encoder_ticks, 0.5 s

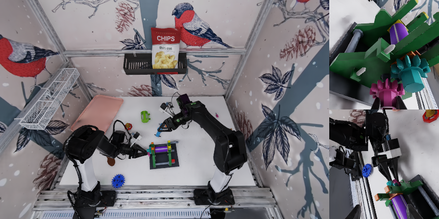R joints 21 99 85 -57 -54 -18, 293 -41 222, -13 83 -55, 70 -32 -64, 47. L joints -17 112 30 35 75 1, 231 63 50, -12 -97 -20, -71 -5 70, 18. Camera -127 -58 881, 64 0 -77, -1 -100 -1
2292,3180,3016,1401,1438,1846,47,1858,3328,2392,2446,2900,2059,18

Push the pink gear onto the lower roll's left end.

2292,3180,3016,1401,1438,1846,47,1834,3336,2382,2531,2872,2002,0
